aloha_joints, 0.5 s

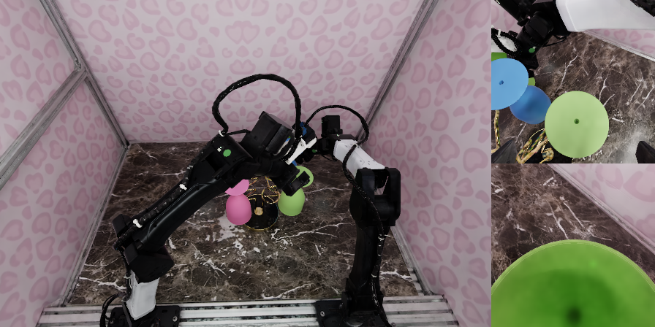R joints 0 125 105 -31 -34 -37, 556 -205 143, 50 57 -65, 75 -66 1, 79. L joints -55 113 135 -62 3 5, 286 -125 362, 38 -65 -65, -87 -49 -2, 93. Camera -102 16 858, 64 -2 -77, -3 -100 0
[-0.968, 1.972, 2.356, -1.086, 0.050, 0.084, 0.99, 0.000, 2.190, 1.825, -0.540, -0.600, -0.638, 0.84]

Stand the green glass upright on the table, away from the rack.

[-0.970, 1.974, 2.346, -1.087, 0.044, 0.085, 1.00, 0.001, 2.207, 1.821, -0.548, -0.617, -0.647, 0.69]
